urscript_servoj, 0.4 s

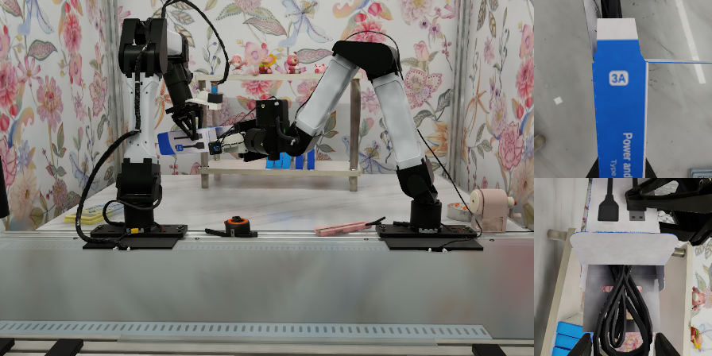R joints 70 109 50 57 40 -96, 269 114 188, 87 50 -3, -4 13 99, 45. L joints -3 103 99 -89 19 108, 314 235 187, -6 -31 -95, -94 34 -5, 21. Camera -1071 -17 333, 98 4 -19, 4 -100 -1
servoj([1.2230, 1.8996, 0.8692, 0.9949, 0.7016, -1.6809]) # right
rq_move(133) # right
servoj([-0.0490, 1.7934, 1.7225, -1.5470, 0.3265, 1.8843]) # left
rq_move(198) # left

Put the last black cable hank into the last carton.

servoj([1.2229, 1.9016, 0.8748, 0.9673, 0.6859, -1.6765]) # right
rq_move(162) # right
servoj([-0.1134, 1.7922, 1.7195, -1.5496, 0.3306, 1.7933]) # left
rq_move(203) # left
